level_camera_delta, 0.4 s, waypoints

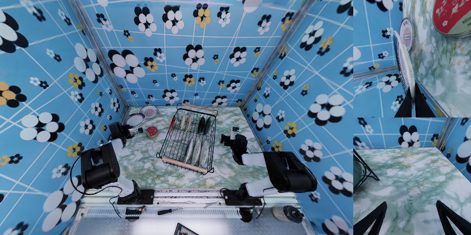R 392 734 420, 13 47 87, 99 -2 -14, 93. L -348 692 475, 3 53 85, 10 84 -53, 6. Camera 798, 0 77 64, 100 0 0

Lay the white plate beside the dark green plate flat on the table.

R500500500500500500500 L467550507504500516494
